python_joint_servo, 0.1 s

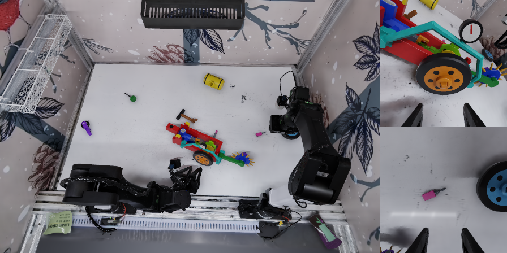R joints -12 88 67 -57 -4 -10, 309 -355 104, 23 4 -97, -2 -100 -4, 39. L joints -90 96 24 38 -52 -65, 134 -24 66, 79 -51 -33, -27 -79 56, 46. Camera -100 -22 908, 45 3 -89, 4 -100 -1
right.servo_j([-0.203, 1.544, 1.166, -0.986, -0.074, -0.178])
right.gripper.move(0.039)
left.servo_j([-1.564, 1.670, 0.423, 0.655, -0.907, -1.129])
left.gripper.move(0.046)

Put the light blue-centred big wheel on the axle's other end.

right.servo_j([-0.271, 1.590, 1.223, -0.956, -0.021, -0.088])
right.gripper.move(0.040)
